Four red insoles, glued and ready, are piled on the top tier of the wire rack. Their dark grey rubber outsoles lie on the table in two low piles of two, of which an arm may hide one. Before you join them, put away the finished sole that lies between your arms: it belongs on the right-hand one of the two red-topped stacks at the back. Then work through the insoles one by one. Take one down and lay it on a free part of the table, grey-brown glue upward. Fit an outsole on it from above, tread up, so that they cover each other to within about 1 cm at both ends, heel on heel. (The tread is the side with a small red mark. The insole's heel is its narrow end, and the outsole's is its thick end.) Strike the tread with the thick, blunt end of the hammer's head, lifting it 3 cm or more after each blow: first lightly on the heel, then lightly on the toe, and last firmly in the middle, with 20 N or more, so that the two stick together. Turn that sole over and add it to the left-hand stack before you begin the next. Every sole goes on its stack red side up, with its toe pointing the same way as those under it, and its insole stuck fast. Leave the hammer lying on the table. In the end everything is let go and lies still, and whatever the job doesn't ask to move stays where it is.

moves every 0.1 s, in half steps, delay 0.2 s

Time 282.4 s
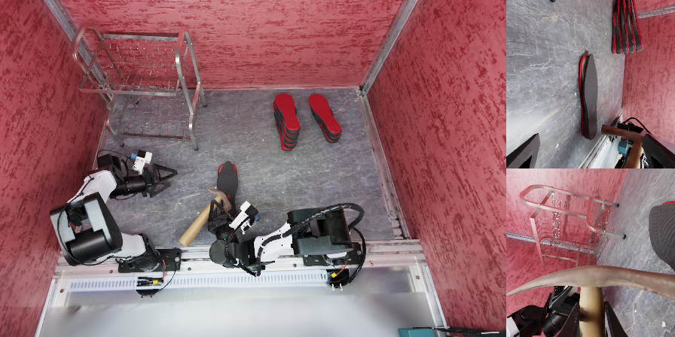C562 R475704328465507594525597502023 L438711352583542535544410502095

R508520504498500510490
R507472502497498505490
R507434502
R506408510
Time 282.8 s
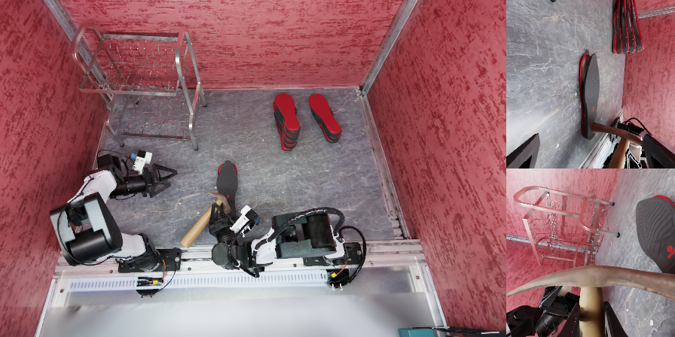C562 R475710327466505594521598502023 L438711352583543535545411503095

R505392522
R499424561
R498462601
R499496639501500492490
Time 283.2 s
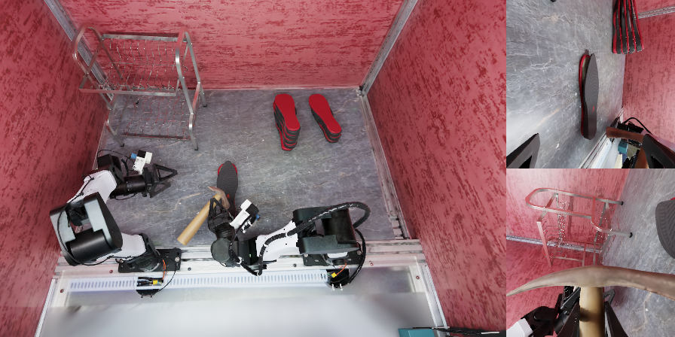C562 R475697328464505593518598501023 L438711352583543535545411503095

R492504653501496494490
R481506639500490500490
R471504624500486503490
R470496583502484506490
